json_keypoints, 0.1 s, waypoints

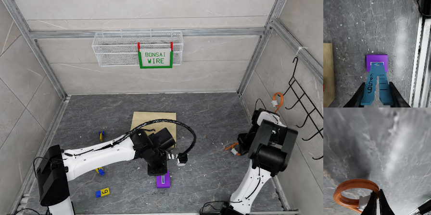R 292 -451 44, -14 15 -98, -98 -19 11, 7. L 177 -59 144, 3 -28 -96, -100 -1 -2, 38. Camera -129 -58 885, 65 0 -76, -1 -100 -1
{"right": {"points": [308.4, -467.9, 161.1, 304.8, -448.0, 42.0, 278.7, -453.1, 45.0]}, "left": {"points": [174.2, -25.8, 258.9, 148.6, -59.7, 143.0, 206.1, -59.1, 144.4]}}

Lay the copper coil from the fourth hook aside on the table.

{"right": {"points": [304.4, -468.2, 145.9, 292.1, -440.8, 29.3, 272.8, -444.9, 32.1]}, "left": {"points": [171.3, -21.7, 255.8, 162.4, -52.4, 139.7, 182.4, -52.0, 139.8]}}
